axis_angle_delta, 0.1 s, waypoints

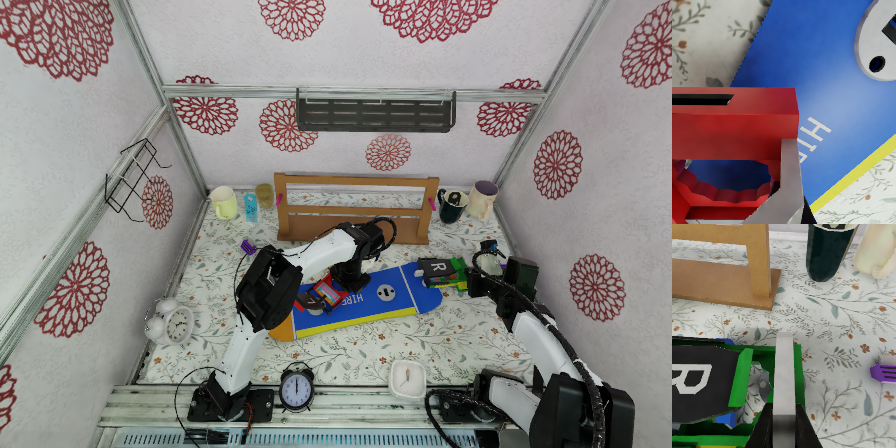R 314 -330 129, 80 12 -59, 13 -99 -2, 14. L 292 13 61, -2 -1 -100, -70 -71 2, 6. Camera -140 60 876, 64 -1 -77, 0 -100 1

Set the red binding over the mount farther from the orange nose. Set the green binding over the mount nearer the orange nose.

right position: 1.3 -0.2 3.0; rotation: -0.09 -0.99 0.04 7.3; gripper: 0.0
left position: 0.1 -1.8 0.6; rotation: 0.05 -0.08 -1.00 23.3; gripper: 0.0
